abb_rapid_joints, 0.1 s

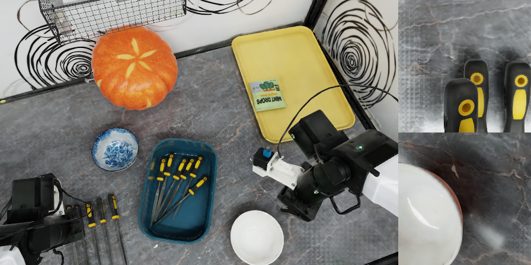R joints 10 80 57 -65 -18 -23, 220 -213 121, -1 31 -95, 55 -79 -26, 25. L joints -11 98 56 -35 -3 -11, 336 247 46, 25 1 -97, -1 -100 -1, 15. Camera 148 -3 754, 41 -13 -90, -31 -95 0
T_ROB_R: MoveAbsJ [10.1,79.6,56.8,-64.7,-17.5,-23.5], vmax, fine, tool0;
T_ROB_R: g_MoveTo 25.4;
T_ROB_L: MoveAbsJ [-11.1,97.8,56.3,-34.7,-3.1,-10.8], vmax, fine, tool0;
T_ROB_L: g_MoveTo 15.4;

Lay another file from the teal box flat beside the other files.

T_ROB_R: g_MoveTo 26.5;
T_ROB_L: MoveAbsJ [-8.8,97.0,53.0,-29.5,-2.6,-9.1], vmax, fine, tool0;
T_ROB_L: g_MoveTo 0.0;
